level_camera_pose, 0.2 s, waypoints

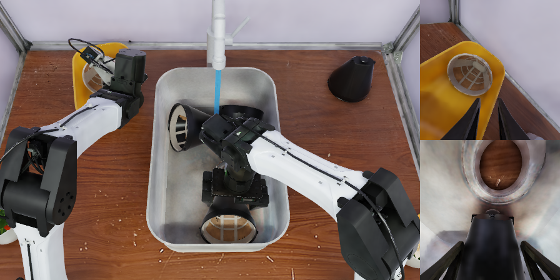R 52 775 232, -10 97 -20, 99 9 -5, 93. L -228 741 570, -31 54 78, 69 -44 58, 30. Camera 853, 1 89 45, 100 -1 0
R513694308490597480599509495093 L443685392469554578569456558030

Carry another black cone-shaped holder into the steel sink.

R511686310488598487599513500093 L440688400469553579569456557030
